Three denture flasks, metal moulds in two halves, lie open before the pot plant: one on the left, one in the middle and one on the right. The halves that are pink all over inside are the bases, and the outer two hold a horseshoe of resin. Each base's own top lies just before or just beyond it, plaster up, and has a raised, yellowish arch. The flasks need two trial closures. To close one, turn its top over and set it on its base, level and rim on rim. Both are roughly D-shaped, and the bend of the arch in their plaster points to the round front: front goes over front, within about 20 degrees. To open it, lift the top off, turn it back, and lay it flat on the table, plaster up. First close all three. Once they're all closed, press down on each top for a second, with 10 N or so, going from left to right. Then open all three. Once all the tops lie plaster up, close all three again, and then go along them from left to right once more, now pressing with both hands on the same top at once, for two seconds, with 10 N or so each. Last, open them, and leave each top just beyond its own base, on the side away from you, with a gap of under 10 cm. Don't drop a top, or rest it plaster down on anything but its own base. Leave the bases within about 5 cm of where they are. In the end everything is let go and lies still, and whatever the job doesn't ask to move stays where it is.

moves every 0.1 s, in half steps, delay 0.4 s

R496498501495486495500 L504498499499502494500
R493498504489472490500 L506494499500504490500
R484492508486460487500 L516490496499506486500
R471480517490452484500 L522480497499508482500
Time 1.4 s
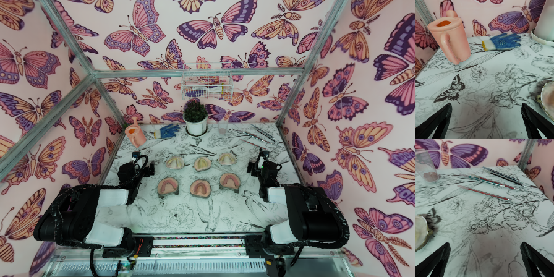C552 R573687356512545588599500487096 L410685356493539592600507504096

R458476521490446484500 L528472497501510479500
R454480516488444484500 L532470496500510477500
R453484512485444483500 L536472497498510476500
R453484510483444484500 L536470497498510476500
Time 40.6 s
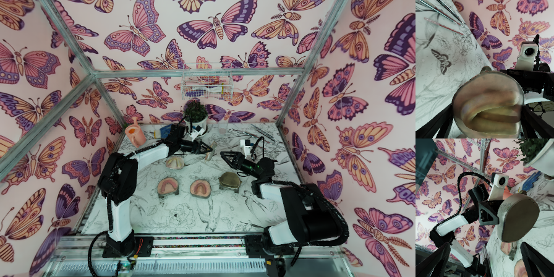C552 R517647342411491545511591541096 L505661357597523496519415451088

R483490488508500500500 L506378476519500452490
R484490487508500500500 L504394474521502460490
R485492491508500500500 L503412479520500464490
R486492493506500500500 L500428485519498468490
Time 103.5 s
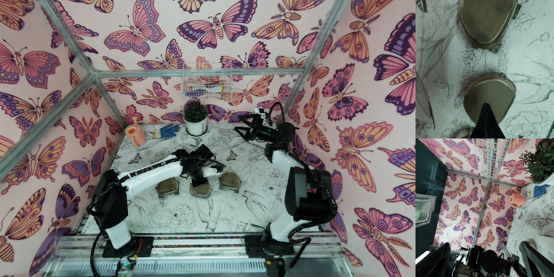C552 R534620366408489536497597523096 L499679325529595510523503403000

L582502521506494499500
L553500515
L543508514
L536510512502494501500
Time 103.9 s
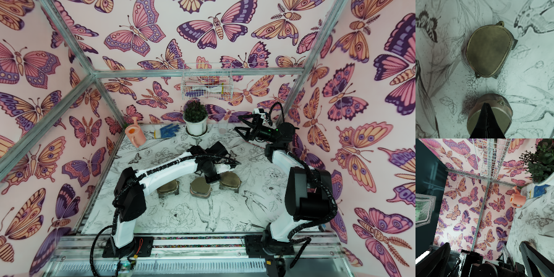C552 R534620366408489536497597523096 L513678328529595512525505403000

L547512515504496499500
L544516510
L534512506504498499500
L520504507
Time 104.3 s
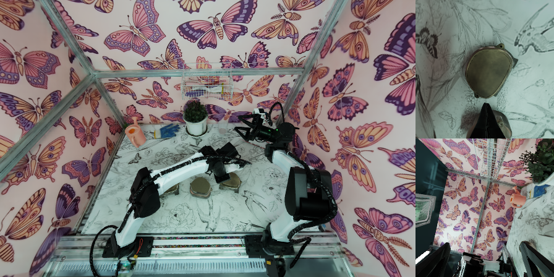C552 R534620366408489536497597523096 L522680330530594514526506404000

L514502507
L517502508
L518506508503498497500
L520510507505498495500
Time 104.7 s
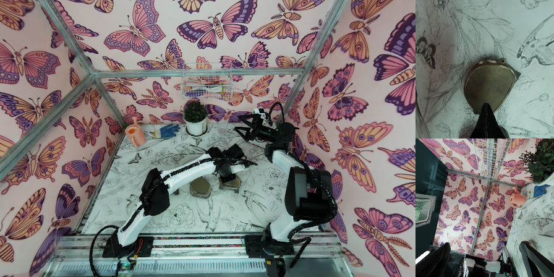C552 R534620366408489536497597523096 L528684331529594515527507404000

L520508507505498495500
L518508508505500495500
L514508505
L509510504
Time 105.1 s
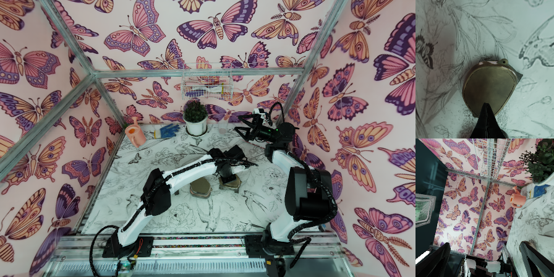C552 R534620366408489536497597523096 L529685332528595515528507404000

L506512500
L504510501
L504510501
L504508501
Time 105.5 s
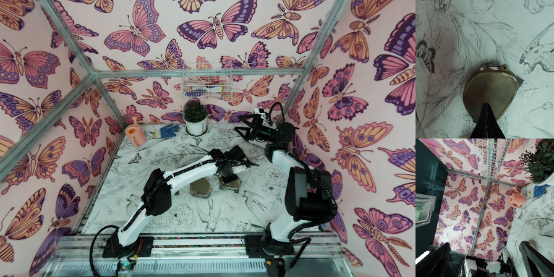C552 R534620366408489536497597523096 L531686333531594517529508404000

L504506499
L504504499
hold
hold
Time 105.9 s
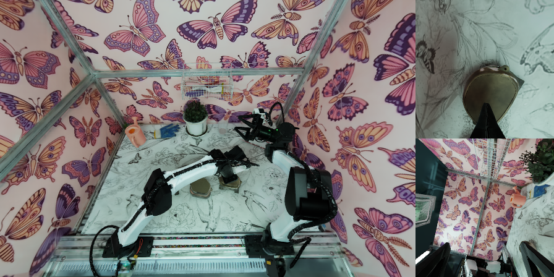C552 R534620366408489536497597523096 L531686333531594517529508405000

hold
hold
L494508501
L488518501
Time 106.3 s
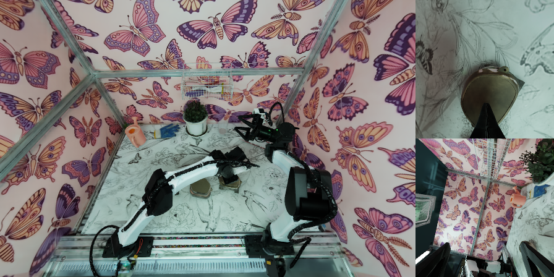C552 R534620366408489536497597523096 L531687332531594517528508404000

L488522501
L492510502
L487522497497498505500
L477536491494498510500
L470548487491498515500
L470548487491498515500
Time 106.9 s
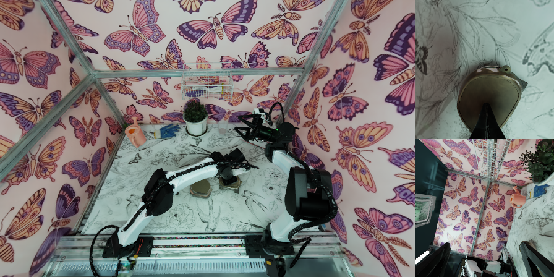C552 R534620366408489536497597523096 L531690332531594517528509404000

L466558486490498517500
L463564483488498519500
L458568482487498522500
L456574480485498522500
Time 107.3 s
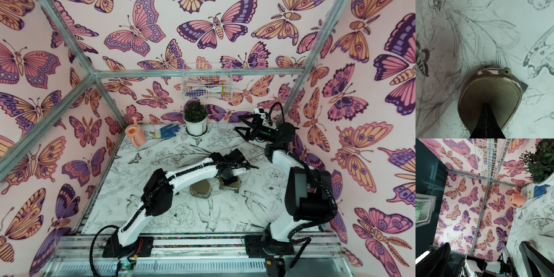C552 R534620366408489536497597523096 L532690333532593518528509405000

L455580478485498524500
L453584477484498527500
L450590475482498527500
L450590475482498527500
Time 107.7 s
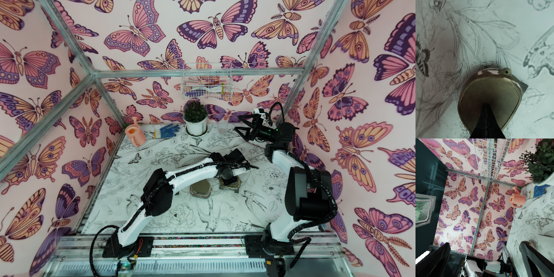C552 R534620366408489536497597523096 L532690333532593518528509405000

L453588477484498527500
L452588475484498527500
L453588477484498527500
L451588477484498527500
L451588477484498527500
L451588477484498527500
L451588477484498527500
L451588477484498527500
L451588477484498527500
L451588477484498527500
L452588475484498527500
L452588475484498527500
L451588477484498527500
L451588477484498527500
L451588477484498527500
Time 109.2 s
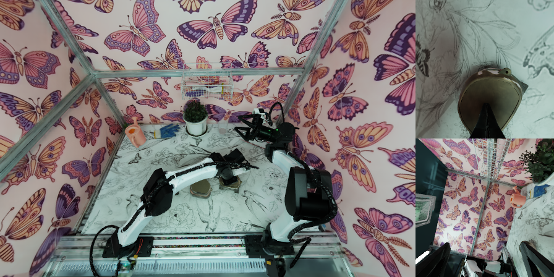C552 R534620366408489536497597523096 L532690333532593518528509405000

L450588475484498527500
L451588477482498527500
L461566483487498522500
L472544488491498515500
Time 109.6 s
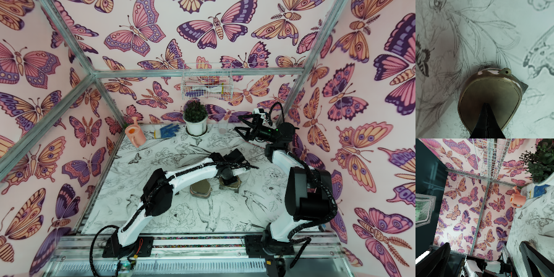C552 R534620366408489536497597523096 L532690333532593518528509405000

L482518494494498510500
L490494500499498502500
L488484501496504501500
L486476501496508499500
L489472499492522494522
L494468500490532486522
L498466499489542480540
L500464494490546476525
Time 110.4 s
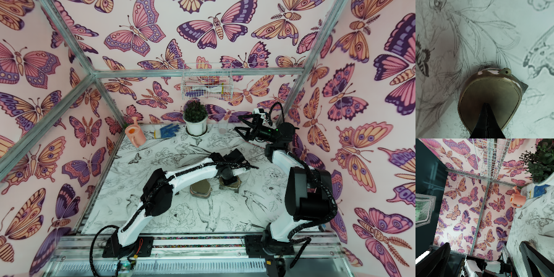C552 R534620366408489536497597523096 L531690332532593518528509404000

L506464490491550471537
L510464491492550469525
L508466490494548468538
L510468489496546468525
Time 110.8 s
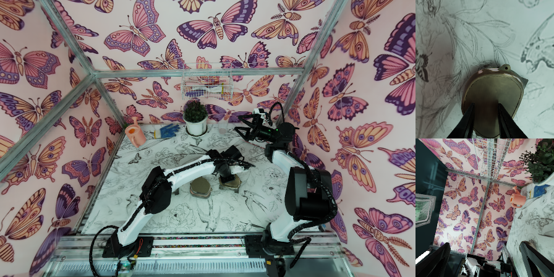C552 R534620366408489536497597523096 L531690334537592511517505402038

L508472490497540472515
L508470492498534474500
L508472492499524480500
L506476492498516484500
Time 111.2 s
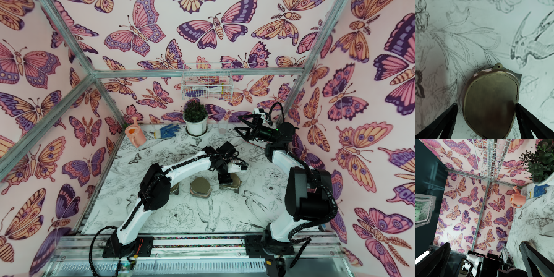C552 R534620366408489536497597523096 L531690334547588498497500400086

L502480491497510488500
L500480494498508490500
L501480496498506492500
L499478496498504492500
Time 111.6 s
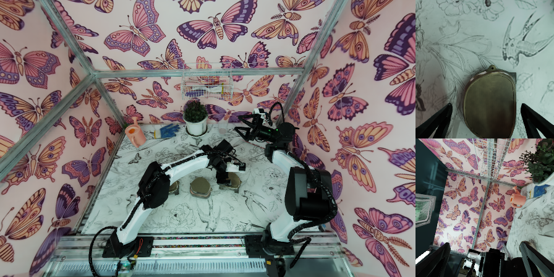C552 R534620366408489536497597523096 L532689333554584491484500401094

L500478498498502492500
L500480498499502494500
L500478500
L502476501
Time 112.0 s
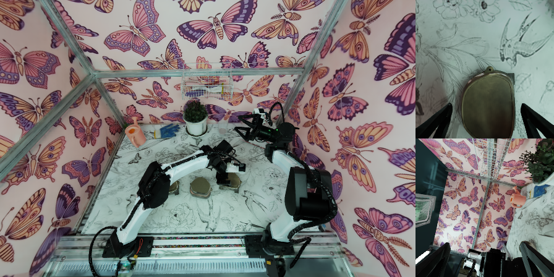C552 R534620366408489536497597523096 L532689333555583489481500402094

L502478501
L500484502
L500492502
hold
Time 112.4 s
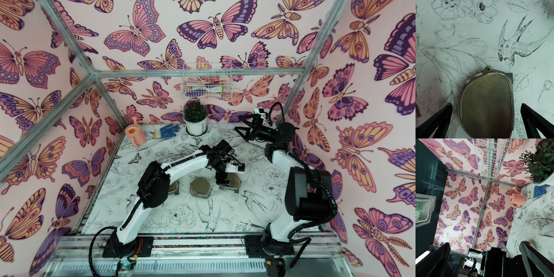C552 R534620366408489536497597523096 L532689332556582487480498402094

hold
hold
L504508499
L508514498502502500500
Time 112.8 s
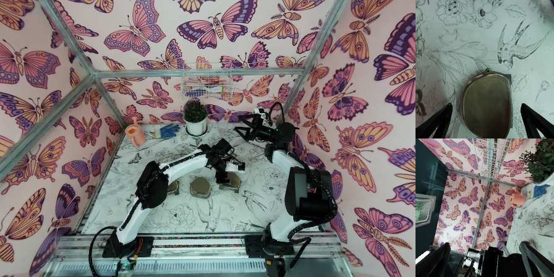C552 R534620366408489536497597523096 L532687332557581488480499402094

L506514499
L506520499
L505526497
L503532495
L500538494
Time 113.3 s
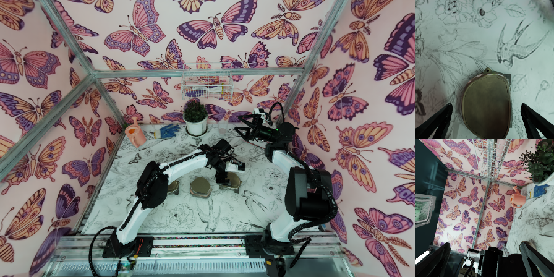C552 R534620366408489536497597523096 L532687332557581488480499402094

L500542494
L501542496
L503536495
L500534494
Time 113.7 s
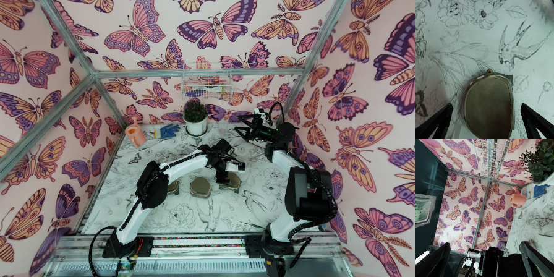C552 R534620366408489536497597523096 L533687333558581489480501402094

L500534494
L498534492497500505500
L500532492497500505500
L498532492497500505500
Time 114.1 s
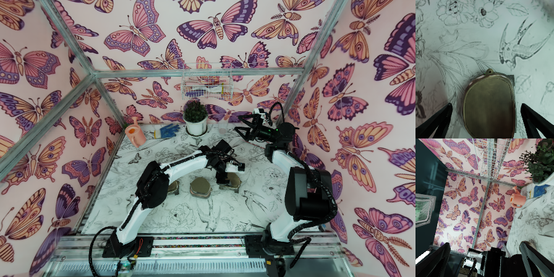C552 R534620366408489536497597523096 L533688333559580489480501402094

L499530494497500505500
L497526497
L500522498
L500522498
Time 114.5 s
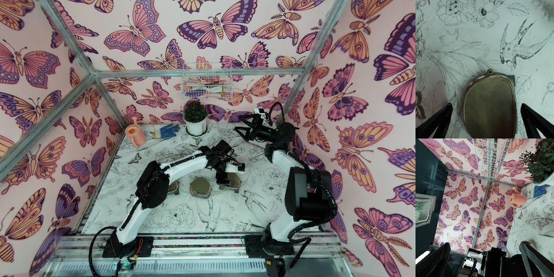C552 R534620366408489536497597523096 L533689333559580489480502402094

L498518499
L498512499
hold
hold
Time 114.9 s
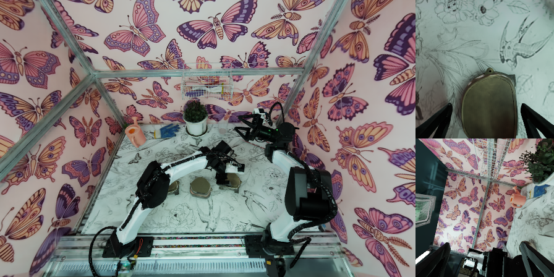C552 R534620366408489536497597523096 L533691333558580489480501402094

hold
L500498500500500500466
L500498500500500500466
L500498500500500500477
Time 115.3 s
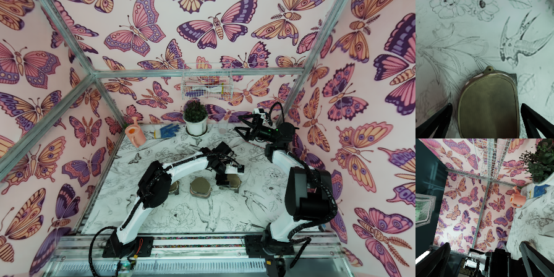C552 R534620366408489536497597523096 L532693333557581488480500402094

L500498500500500500477
L500498500500500500477
hold
hold
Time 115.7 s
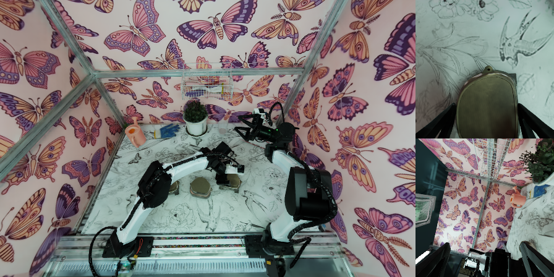C552 R534620366408489536497597523096 L532693333557581488480500402084

L505468503503500497490
L510438506504500493490
L512426505506502490490
L512398507503500487490
L515372511502498483490
L515376511503498481490
L515378509493490473490
L509384502481484466490
L505370503473480457490
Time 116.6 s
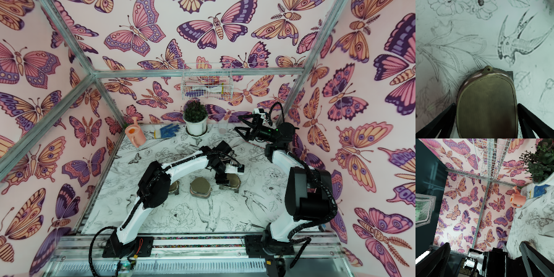C552 R534620366408489536497597523096 L531690332555583487480498402084

L504354507471478450490
L513356509484484452490
L515352511485484450490
L514352507482484447490
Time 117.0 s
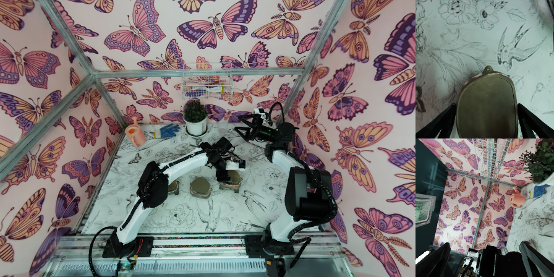C552 R534620366408489536497597523096 L532685333557581486486493401084

L506354507476482444490
L498352517473480443490
L496348524475478442490
L496346524477478442490
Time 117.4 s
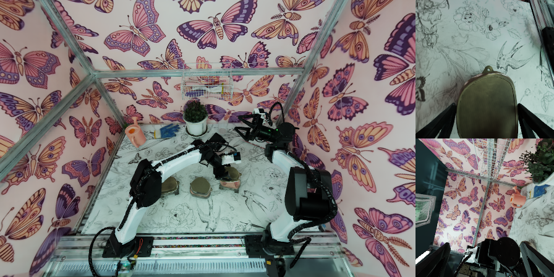C552 R534620366408489536497597523096 L529678334567573484498481402084

L495346520479480441490
L493346520479480439490
L489348523481480439490
L486350526482480438490
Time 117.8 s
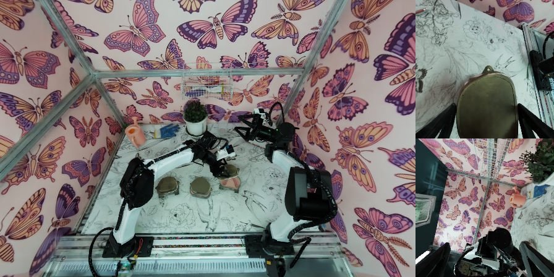C552 R534620366408489536497597523096 L526673336577562484510464407084

L482350527485482440490
L493356520497490447490
L490354519497490447490
L486354520497488447490
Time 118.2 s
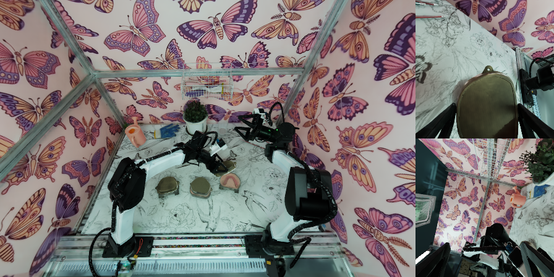C552 R534620366408489536497597523096 L522669339587548489520445419084

L474356521492486444490
L468356529492482444490
L466354529494480444490
L480358517506488451490
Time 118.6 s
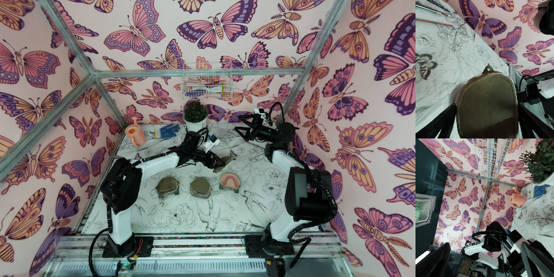C552 R534620366408489536497597523096 L519665343594534496523430433084

R489506490 L480356517509488452490
R479512483500500502500 L476356520506486451490
R467526467500504502500 L465362525502480450490
R455534453503506503500 L458366529500474451490
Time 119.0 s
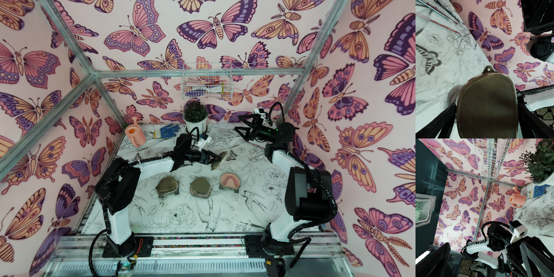C552 R534620366408489536497597523096 L514664347597524505523417449084

R453536444507510502500 L460364531500472451490
R457536443508512500500 L464362528504472451490
R469526458510512500500 L470362522512478456490
R471528460512514497500 L473364517514478457490
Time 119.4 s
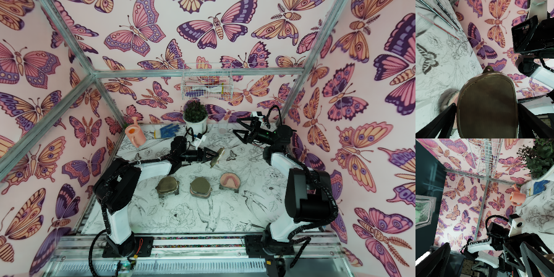C552 R531624363407490536497598520096 L511661350598513512517409463084

R469536458510514498500 L476370512513478460490
R472534462508512498500 L478374510515480463490
R469536460509512496500 L481376505520484464490
R470532464511514495500 L483372504525486467490
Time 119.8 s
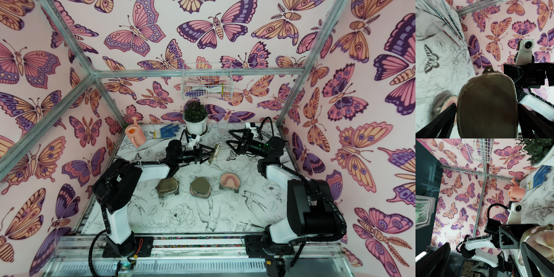C552 R523631354408490538497598519096 L508659353597506524511403478084

R470532464509514494500 L485374500527488468490
R470526472509512494500 L489378497530492472490
R476522485509512494500 L490380494533494475490
R479524491504512493500 L492380492533496477490
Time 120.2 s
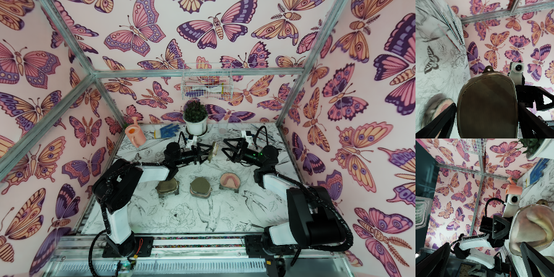C552 R518638347409491541499598519096 L506658355594502533507401488084

R482524492502510493500 L492382492533498477490
R486520493502508493500 L492382492533498477490
R487514497503508495500 L493388489534498479490
R488512501501506496500 L494408491531498482490
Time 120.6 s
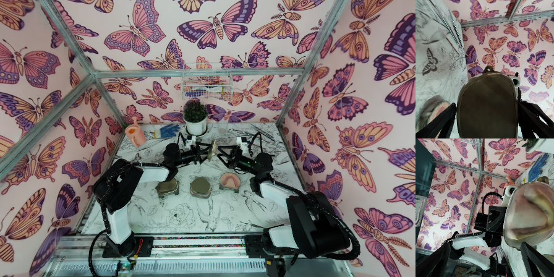C552 R512641341410492544502597522096 L505658356593500536504401491084

R486510501 L497436495524500488490
R484508502 L498468500515500492490
R486506503 L501488504505500497490
R491504504 L501496504
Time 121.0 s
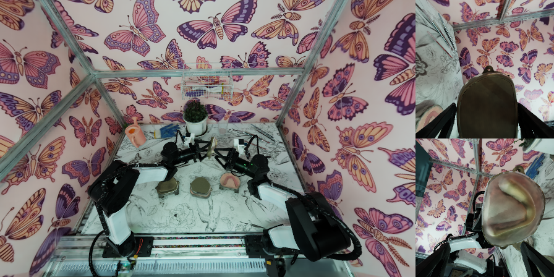C552 R509643341411494546505597523096 L504649356593493537499401484084

R495504505 L501500506
R497504505 L501502506
R497504505 L501504506
R497504505 L501508504
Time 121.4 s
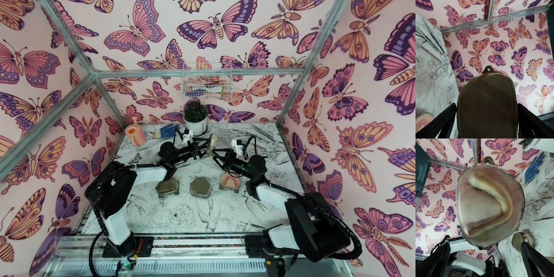C552 R507644340412495546506597522096 L504643355592486536495403476084

R497504503 L500512502
R497502503 L500512502
L500512502
L500512502
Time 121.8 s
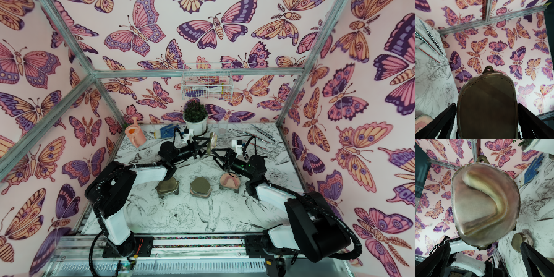C552 R507644341412495547507597522096 L504641355592485536494403475084

L500512502
L500510502
L500508500
L502504500
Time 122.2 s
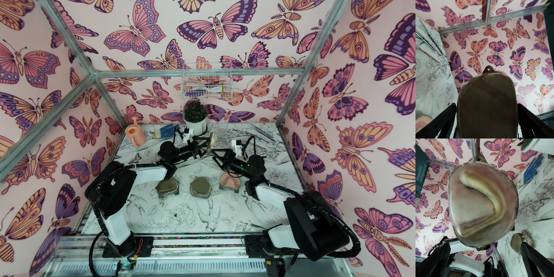C552 R506645341412496547507597523096 L504641355592485536494403475084

hold
hold
R491498504
R482498509
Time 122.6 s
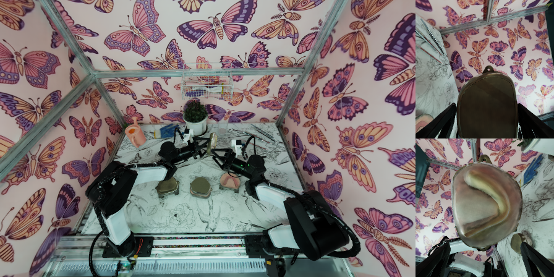C552 R506645341412495547507597523096 L504642355592485536494403476084

R477496514
R482496519
R497498528
R508500531
R510502524498504499500
R511502520
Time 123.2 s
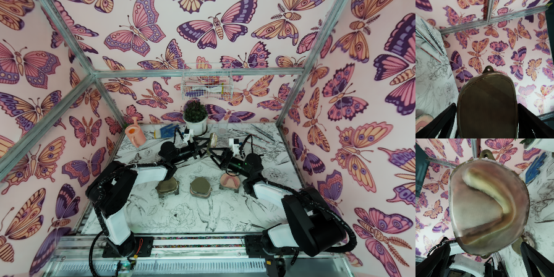C552 R503644342412495547507597523096 L504642355592486536494403476084

R511500518
R512500522
R513500517
R510500514
